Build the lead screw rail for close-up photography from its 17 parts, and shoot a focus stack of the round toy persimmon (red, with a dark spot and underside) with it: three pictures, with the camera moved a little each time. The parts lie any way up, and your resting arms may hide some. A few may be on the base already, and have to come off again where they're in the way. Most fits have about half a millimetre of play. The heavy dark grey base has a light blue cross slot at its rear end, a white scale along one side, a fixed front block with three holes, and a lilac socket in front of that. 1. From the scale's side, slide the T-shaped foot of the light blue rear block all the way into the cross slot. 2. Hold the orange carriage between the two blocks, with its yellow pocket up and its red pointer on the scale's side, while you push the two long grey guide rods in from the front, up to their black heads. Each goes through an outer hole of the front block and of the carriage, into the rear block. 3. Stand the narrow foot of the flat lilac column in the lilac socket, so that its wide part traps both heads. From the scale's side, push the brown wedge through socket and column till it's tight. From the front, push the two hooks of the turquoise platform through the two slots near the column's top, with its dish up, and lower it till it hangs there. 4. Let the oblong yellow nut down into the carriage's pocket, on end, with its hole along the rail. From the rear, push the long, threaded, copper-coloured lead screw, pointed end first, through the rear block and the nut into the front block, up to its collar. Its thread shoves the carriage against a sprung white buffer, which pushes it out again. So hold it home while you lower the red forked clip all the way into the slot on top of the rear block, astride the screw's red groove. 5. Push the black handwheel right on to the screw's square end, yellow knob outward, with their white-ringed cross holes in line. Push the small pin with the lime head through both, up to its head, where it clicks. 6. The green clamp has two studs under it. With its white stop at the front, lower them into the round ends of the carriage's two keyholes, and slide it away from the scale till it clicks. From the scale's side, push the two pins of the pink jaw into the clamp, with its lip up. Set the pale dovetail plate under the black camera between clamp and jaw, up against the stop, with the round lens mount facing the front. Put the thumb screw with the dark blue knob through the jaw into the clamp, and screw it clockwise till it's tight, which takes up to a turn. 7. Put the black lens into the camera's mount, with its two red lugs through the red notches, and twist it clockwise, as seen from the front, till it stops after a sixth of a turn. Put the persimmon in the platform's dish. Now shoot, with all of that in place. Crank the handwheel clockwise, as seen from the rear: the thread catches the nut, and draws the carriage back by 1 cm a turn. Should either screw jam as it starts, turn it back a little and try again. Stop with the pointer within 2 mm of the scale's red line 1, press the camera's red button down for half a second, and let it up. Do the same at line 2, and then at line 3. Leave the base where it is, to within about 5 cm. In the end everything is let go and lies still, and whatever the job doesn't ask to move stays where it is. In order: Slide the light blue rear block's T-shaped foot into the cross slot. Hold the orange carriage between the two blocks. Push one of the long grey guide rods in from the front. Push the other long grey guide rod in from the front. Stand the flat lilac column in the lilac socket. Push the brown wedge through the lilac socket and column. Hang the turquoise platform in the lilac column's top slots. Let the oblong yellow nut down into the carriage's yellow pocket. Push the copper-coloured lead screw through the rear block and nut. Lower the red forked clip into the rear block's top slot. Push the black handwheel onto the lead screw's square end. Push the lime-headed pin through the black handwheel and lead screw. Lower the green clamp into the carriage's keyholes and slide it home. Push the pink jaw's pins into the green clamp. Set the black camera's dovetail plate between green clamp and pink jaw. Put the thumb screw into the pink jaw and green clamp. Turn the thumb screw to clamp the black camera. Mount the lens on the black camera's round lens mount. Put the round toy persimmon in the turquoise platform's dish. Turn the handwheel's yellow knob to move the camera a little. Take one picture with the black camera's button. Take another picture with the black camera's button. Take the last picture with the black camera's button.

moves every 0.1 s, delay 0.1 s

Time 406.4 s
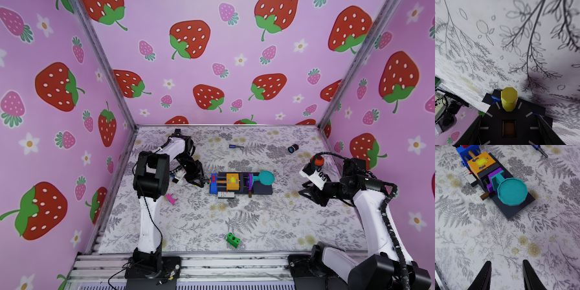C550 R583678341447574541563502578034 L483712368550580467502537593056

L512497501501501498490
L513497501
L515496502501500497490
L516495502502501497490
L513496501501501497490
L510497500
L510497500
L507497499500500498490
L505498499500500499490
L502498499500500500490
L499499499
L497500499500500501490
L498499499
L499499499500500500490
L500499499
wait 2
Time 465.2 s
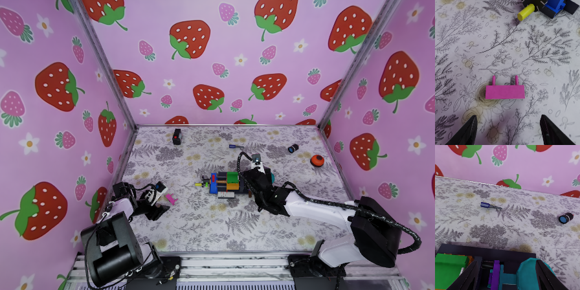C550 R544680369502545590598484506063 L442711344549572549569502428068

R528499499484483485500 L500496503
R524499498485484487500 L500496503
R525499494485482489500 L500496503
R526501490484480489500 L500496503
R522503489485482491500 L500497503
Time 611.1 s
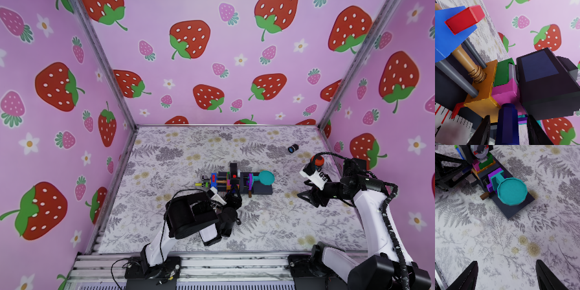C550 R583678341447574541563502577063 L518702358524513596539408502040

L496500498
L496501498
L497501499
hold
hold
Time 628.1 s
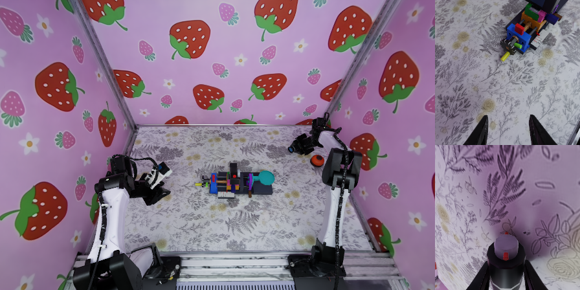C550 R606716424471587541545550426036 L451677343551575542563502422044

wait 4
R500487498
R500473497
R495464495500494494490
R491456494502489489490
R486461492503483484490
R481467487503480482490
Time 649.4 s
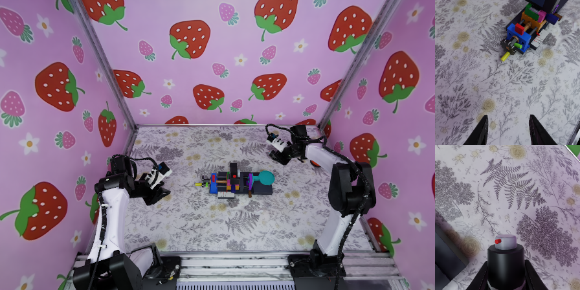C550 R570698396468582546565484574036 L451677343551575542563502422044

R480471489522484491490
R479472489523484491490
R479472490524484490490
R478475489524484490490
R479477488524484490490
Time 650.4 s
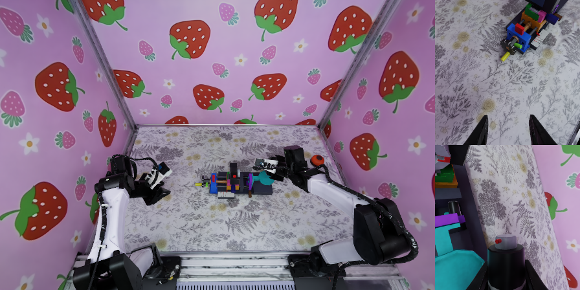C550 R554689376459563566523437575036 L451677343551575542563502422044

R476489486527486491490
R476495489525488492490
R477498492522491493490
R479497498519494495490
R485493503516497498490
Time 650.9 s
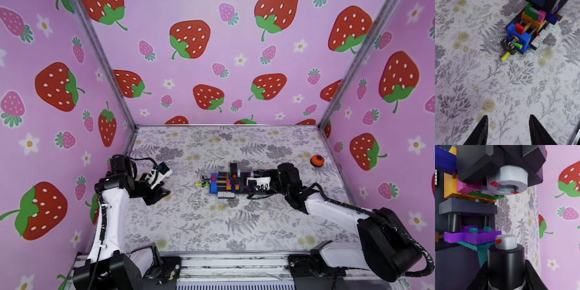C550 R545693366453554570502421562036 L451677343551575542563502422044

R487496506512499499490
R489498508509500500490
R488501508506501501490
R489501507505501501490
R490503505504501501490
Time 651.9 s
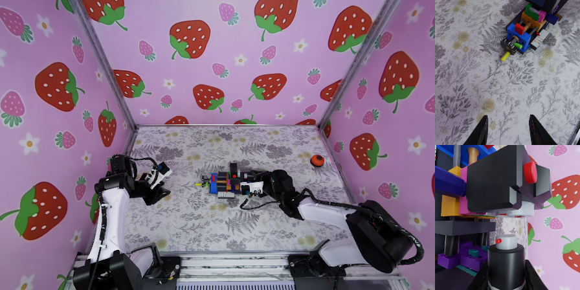C550 R539693367452546575500415552036 L451677343551575542563502422044

R496497506
R496497506
R497497505
R497497504
R499497504
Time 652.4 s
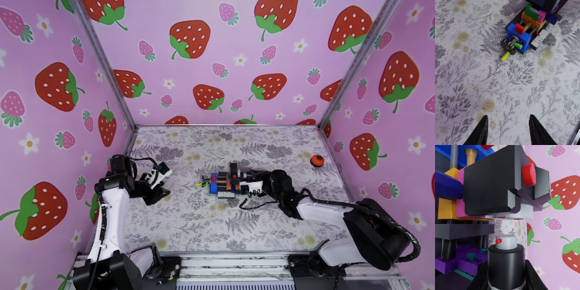C550 R538693367451545575501414552036 L451677343551575542563502422044

R499497503
R499497502
R500497501
R500497501
hold
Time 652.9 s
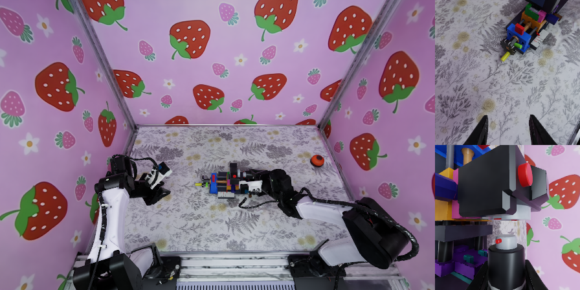C550 R538693368452544576502414551036 L451677343551575542563502422044

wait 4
R498498501
R496496502
R494495503501501501490
R492496502
R493500501
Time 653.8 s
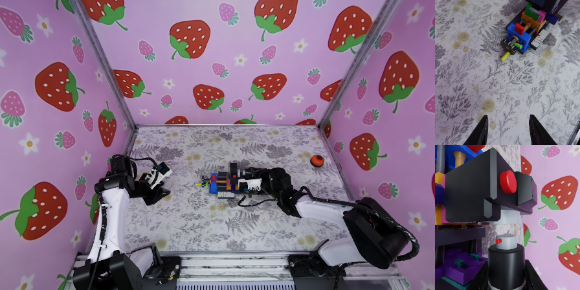C550 R537690369451542577503413550036 L451677343551575542563502422044

R492501501
R492503501
R492504500
R496508498
R499511496497500499490
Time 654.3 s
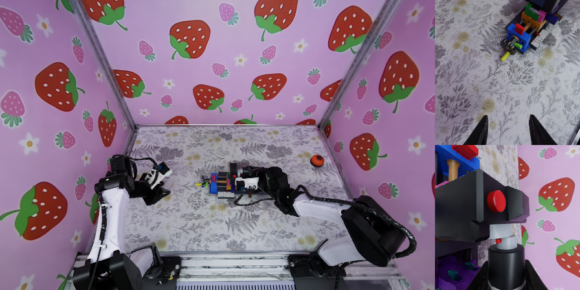C550 R534689370452542577504413549036 L451677343551575542563502422044

R500513495497500499490
R500513494497499499490
R500512494497499498490
R500511495
R500511494
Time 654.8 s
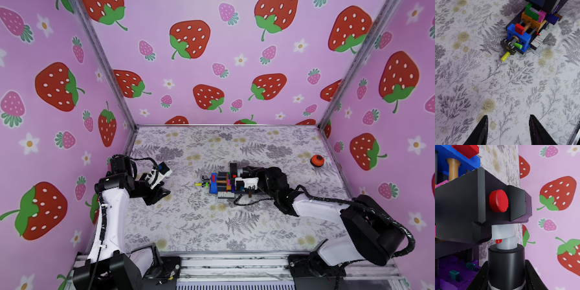C550 R534690370453542577504413550036 L451677343551575542563502422044

R500511494
R500511494
R500511495
R500510495
R500508496
R500504498
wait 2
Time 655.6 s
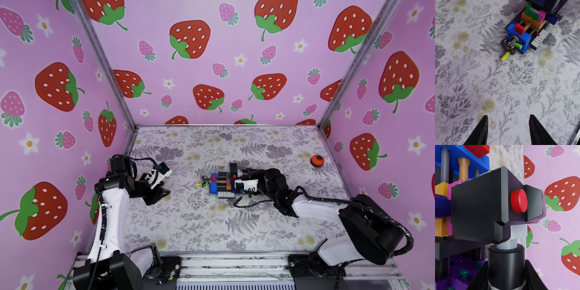C550 R534692369453544576502414552036 L451677343551575542563502422044

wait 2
R500501500
R499503499499500499490
R498502499
R497500499
R496499500500500500490
R495499500
R493499500
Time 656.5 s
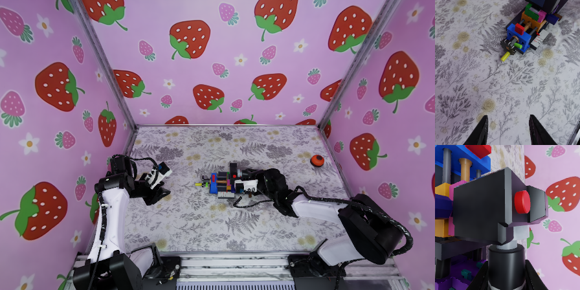C550 R534693369453545576502414552036 L451677343551575542563502422044

R491499500
R489499500
R487499500
R500500500500500500490
hold
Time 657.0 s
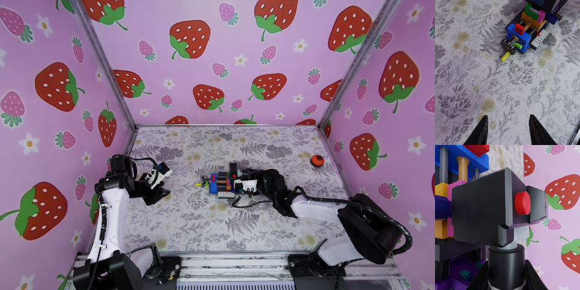C550 R534692369455544577503414551036 L451677343551575542563502422044

R500500499
hold
R500499501
R499497504501496501490
R498497504501496501490
R496496501501496500490
R495494498501497500490
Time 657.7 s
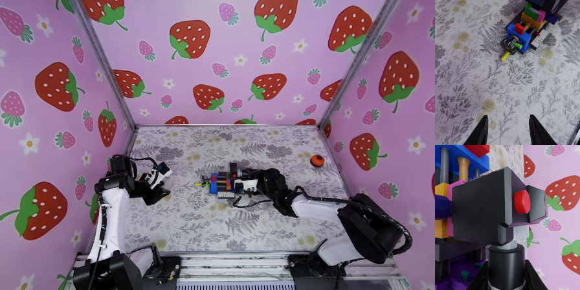C550 R534693369453545576503414552036 L451677343551575542563502422044

R495493497501497500490
R497496497
R499498495500498499490
R499500493
R500501492499499499490
R499501493
R498500493500499500490
R499499497
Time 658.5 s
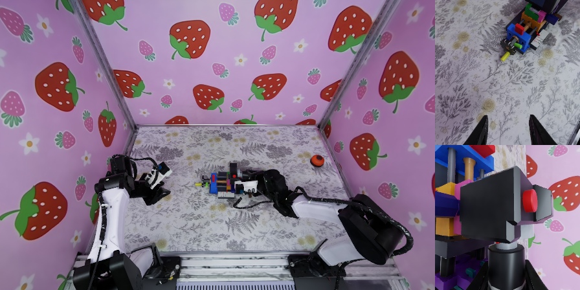C550 R534694367453546575501415553036 L451677343551575542563502422044

R501499500
R501501501
R500498503
R499496505
R497494506502499501490
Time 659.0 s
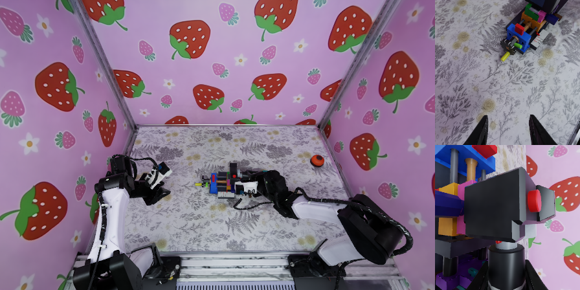C550 R534694367453545576502415552036 L451677343551575542563502422044

R496493507
R494493505
R492492502501498501490
R493493502
R494492503
R494490502
R494491502
R494492503
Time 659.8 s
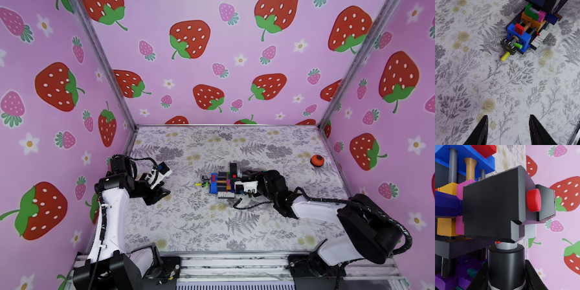C550 R534694368453545576502415552036 L451677343551575542563502422044

R494492502
R494492502
R494492502
R494492502
R494492502
R494492502
R495493502
R495493502
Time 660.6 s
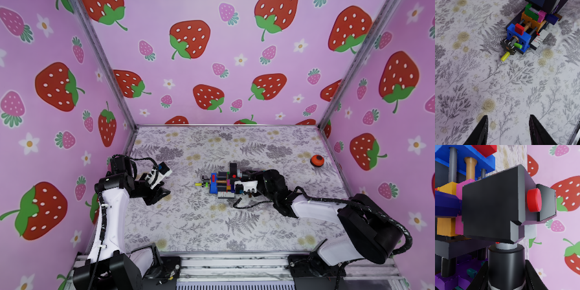C550 R534694368453547575501415553036 L451677343551575542563502422044

R495493502502499502490
R495493501502499502490
R495493501502499502490
R496493501502499502490
R496493501502499502490
R498495501
R501497500501499501490
R503499500
R505501499500499500490
R507503498
R509504498
R510502499
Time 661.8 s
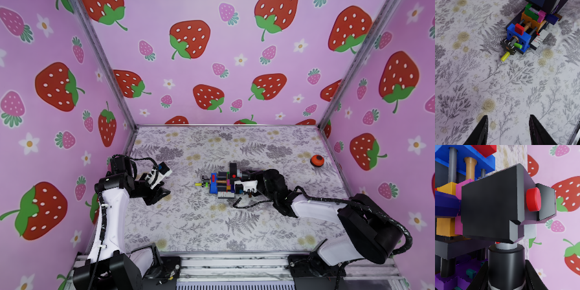C550 R534694368453547575501415553036 L451677343551575542563502422044

R511499500502500501490
R511498500
R508498500
R506499499
R503499499501501501490
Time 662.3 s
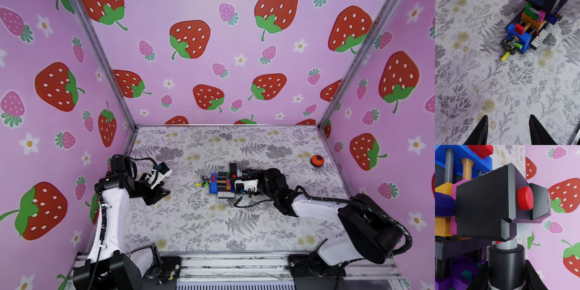C550 R534693369452545575501415552036 L451677343551575542563502422044

R500498499
R499498500
R500498499
R501497499
R501498499
R500498499
R501498499
R501498499
R500498499
R500498499
R501498499
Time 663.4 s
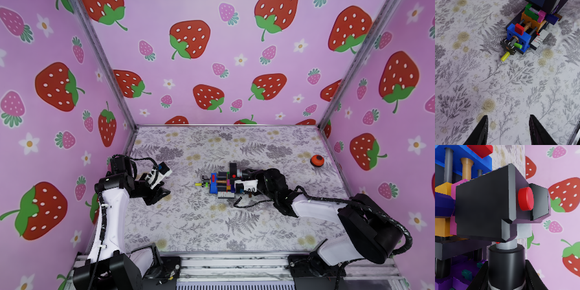C550 R534693369452545575502415552036 L451677343551575542563502422044

R501498499
R500498499
R500498499
R500498499
R500498499
R500498499
R502501499
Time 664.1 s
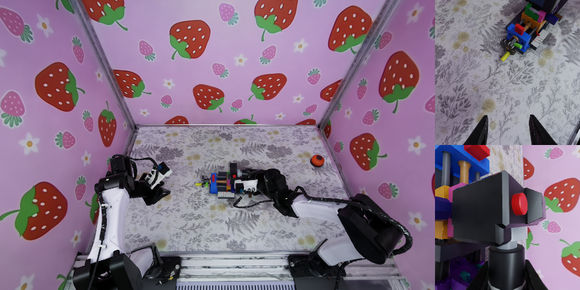C550 R533692368451543576503414551036 L451677343551575542563502422044

R504502500
R504502500
R503502500
R503502500
R503502500
R503502500
R502502501
R502502501
R502502501
R502502501
R502502501
R503502501499501498490
R503502501499501497490
R502502501
R502502502
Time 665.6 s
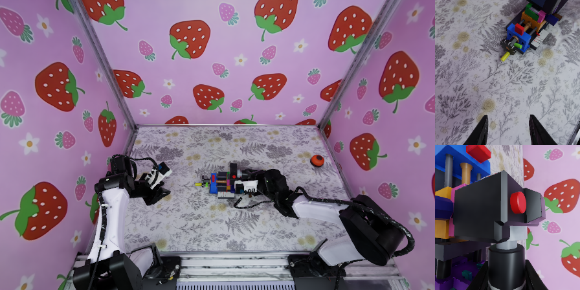C550 R533692368451544575502414551036 L451677343551575542563502422044

R502501502
R502501502
R501501502
R501501502
R501502501
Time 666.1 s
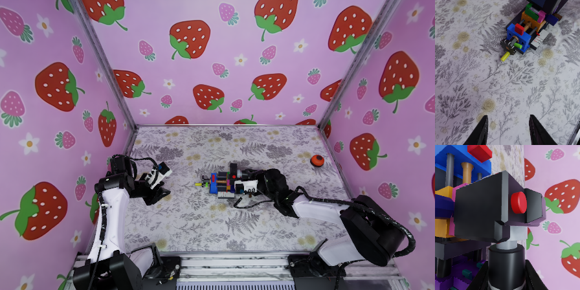C550 R533692368451545575501414552036 L451677343551575542563502422044

R501501501
R502501501
R502501502
R501502501
hold
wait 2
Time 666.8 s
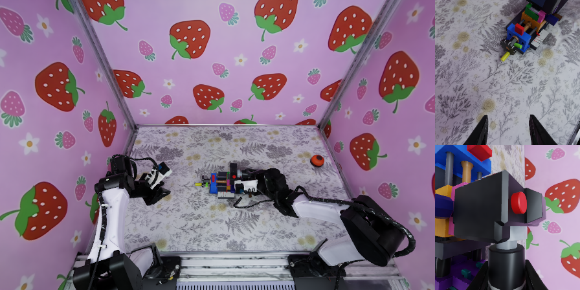C550 R534692368452545575501414552036 L451677343551575542563502422044

hold
L509494510497504500500
L518488519494508501500
L527484528492511502500
L529486529492511503500
L527490524492509504500
L528494521491508504500
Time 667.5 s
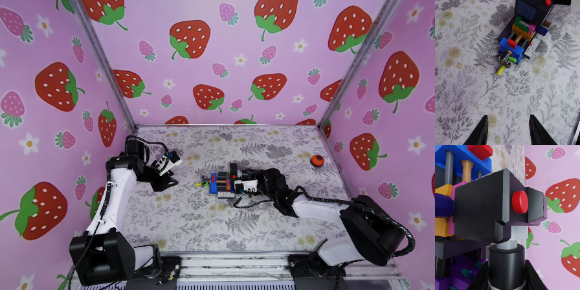C550 R534692368452545575501415552036 L462672353555578529549498413044

L531497520491508505500
L531499518492508505500
L533501516492508505500
L534503514492507506500
L534504513493507506500
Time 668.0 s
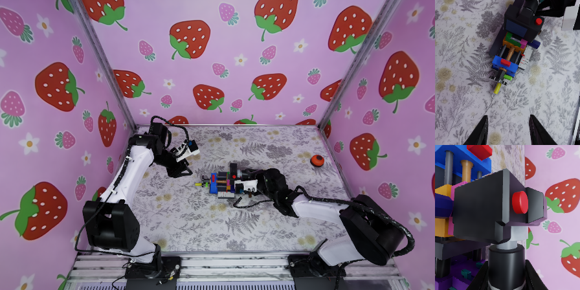C550 R534692368452545575501414552036 L478670362555583514534493406044

L536507510493507506500
L536509509494507506500
L536509507494507506500
L534510505495506506500
L530511503495505506500
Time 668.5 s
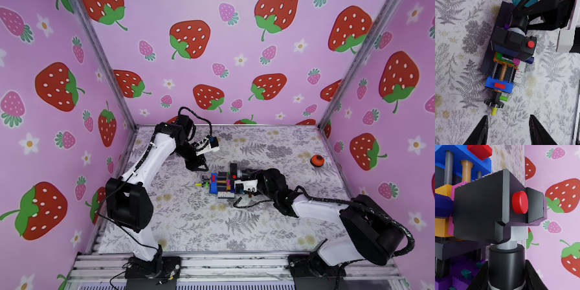C550 R534692368452545575501414552036 L492672366552585504523490403044

L525511501496504506500
L520510501496503506500
L512508501497501505500
L510507501497500504500
L508507500497500504500
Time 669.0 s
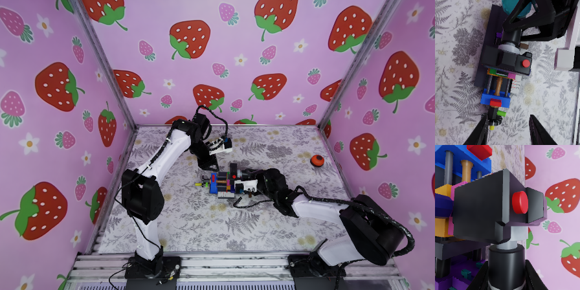C550 R534692368452545575501414552036 L501674366549587499519488402044

L510508500498501504500
L510509500498501504500
L509509500498501503500
L509508501498501503500
L508507501498501503500
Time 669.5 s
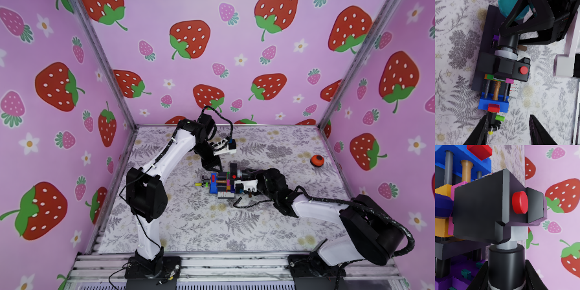C550 R534692368452545575501414552036 L504675365547588497517488402044

L505506501498501502500
L502506501
L500506501
L500505501
L500505502
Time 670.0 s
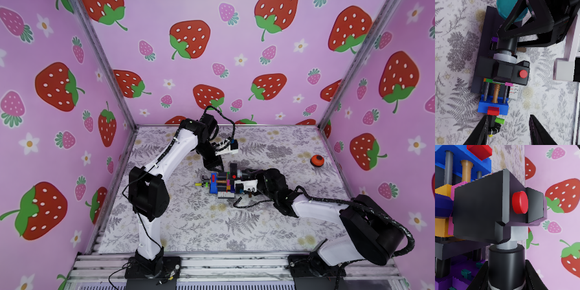C550 R534692368452545575501414552036 L505675365547588496516487402044

L500505501
L500503500
L499501500
hold
hold
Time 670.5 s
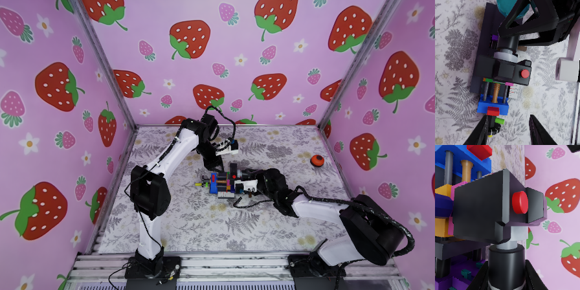C550 R534692368452545575501414552036 L505676366546589495516486402044

hold
hold
R499501501
R499501501500501500490
R498501502
R498500501
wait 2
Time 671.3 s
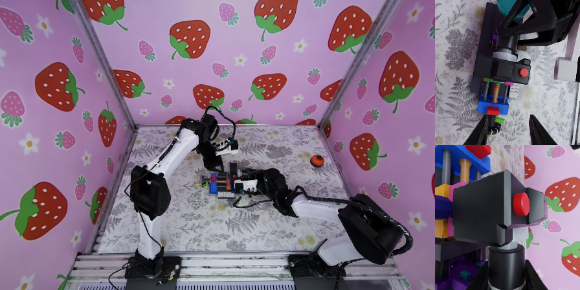C550 R534692369453545576502414552036 L505676366546589495516486402044

hold
R502501500
R504501500
R507502499
R509503498499499499490
R510504496
R511504496
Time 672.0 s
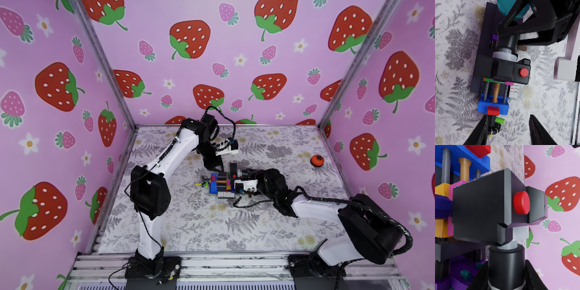C550 R535693369453545576502415552036 L505676366546589495516486402044

R505501496
R499498496
R496498497
R494497497
R495497498
R495495499
R496494501501499500490
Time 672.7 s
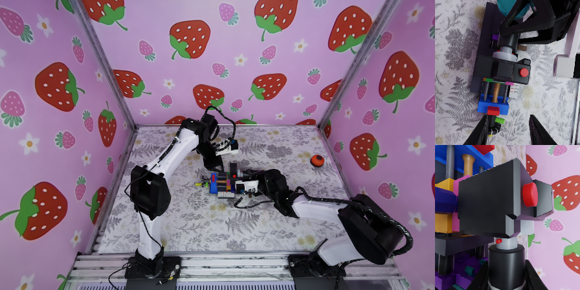C550 R535694368453546576502415552036 L505676366546589495516486402044

R498494502
R498494502
R498494501
R498494501
R498494501
R498494501
R498495501
R499496500
R499498500
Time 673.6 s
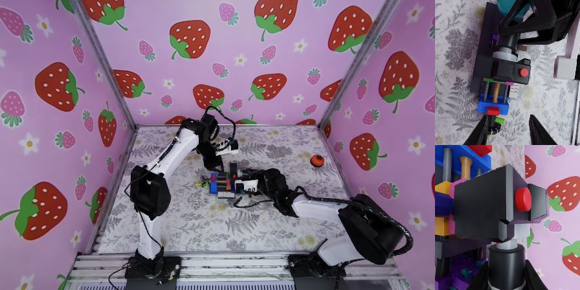C550 R534693369453545576502415552036 L505676366546589495516486402044

hold
R499498499
R499498500
R500497500
R500497500
R500498500
hold
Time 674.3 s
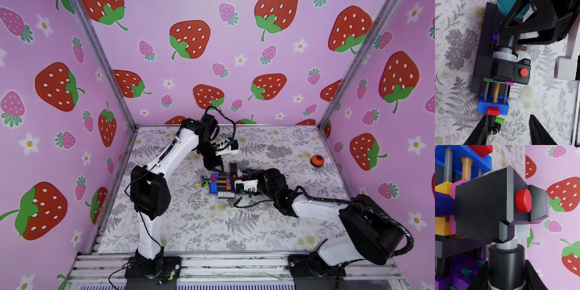C550 R534692368453545576501414552036 L505676366546589495516486402044

hold
hold
hold
R500500500
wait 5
R500501501500501500490
R499500501
R498500501
R497499501
R497499502
R498500502
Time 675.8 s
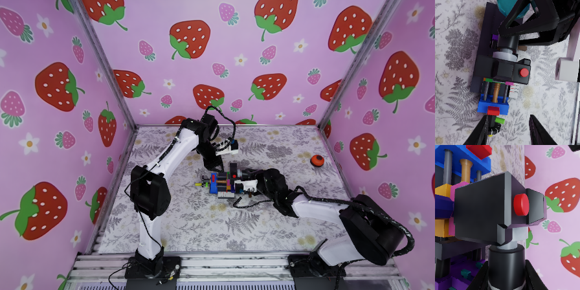C550 R534692368453545576501414551036 L505676366546589495516486402044

R498501501
R498501501
R498501501
R498501501
R498501501
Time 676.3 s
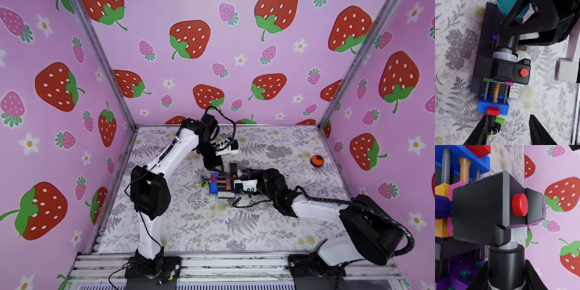C550 R534692369454545576501414551036 L505676366546589495516486402044

hold
hold
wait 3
R499502500
R497503500499500499490
R495502500500500500490
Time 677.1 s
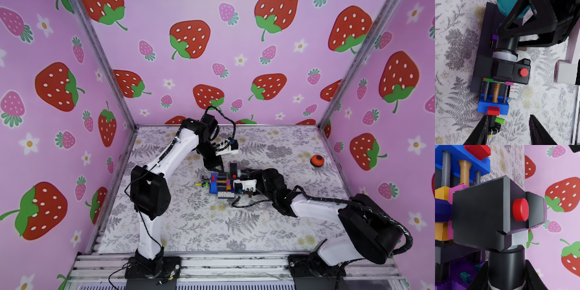C550 R532692369453545576501414552036 L505676366546589495516486402044

R494500501
R496500501
R498500500
hold
hold
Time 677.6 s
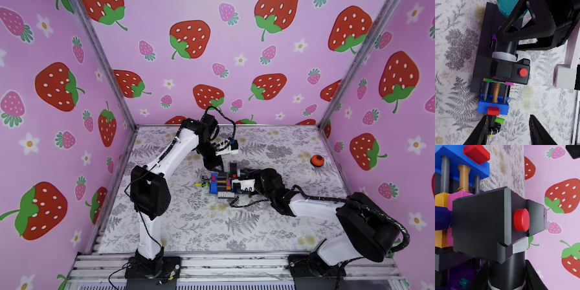C550 R531692369453545576502414552036 L505676366546589495516486402044

hold
hold
R500500500
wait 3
R500498500493499501490
R500495500485498503490
R498498499478497503490
R495500496475496504490
R495500496475497504490
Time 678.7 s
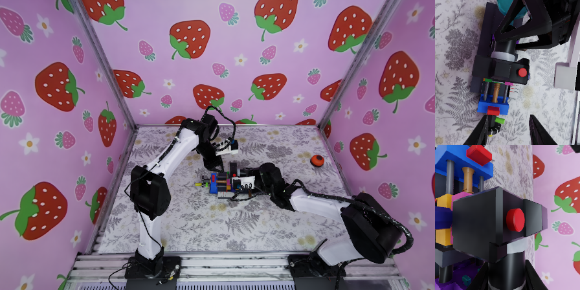C550 R531692369453558567501425566036 L505676366546589495516486402044

R495500496475498504490
R495499496474498505490
R495499496475498505490
R495499495475498505490
R495498495475498505490
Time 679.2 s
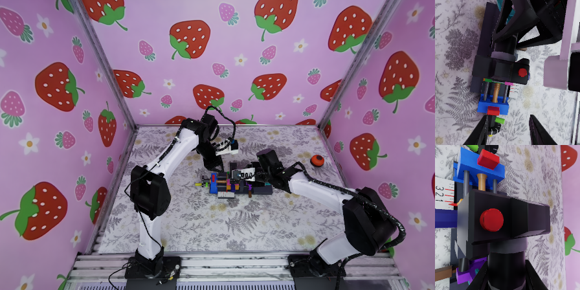C550 R531692369453576545502450586036 L505676366546589495516486402044

R495498495475498505490
R495498495475498505490
R495498495475499505490
R496498495475499505490
R496497495475499506490
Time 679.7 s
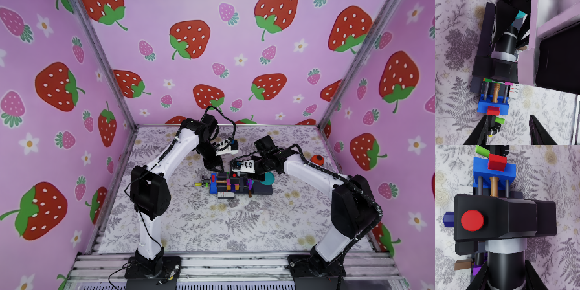C550 R531692368453587516503483599036 L505676366546589495516486402044

R496497495475498506490
R496497495475498506490
R496497495475498506490
R495497495483499506490
R493497496491499505490
